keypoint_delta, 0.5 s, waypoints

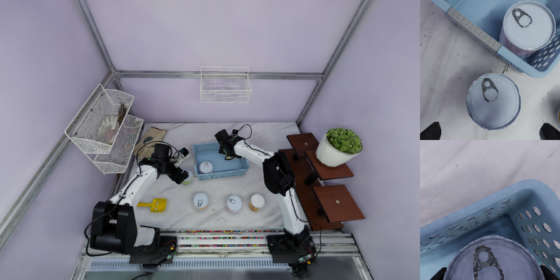R 139 829 600, 21 81 54, 95 -4 -31, 74. L -140 770 431, 38 84 38, 71 -1 -70, 88. Camera 892, 1 77 63, 100 -1 0

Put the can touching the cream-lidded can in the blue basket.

R502503500483496508509500500 L514556517503499494497501502
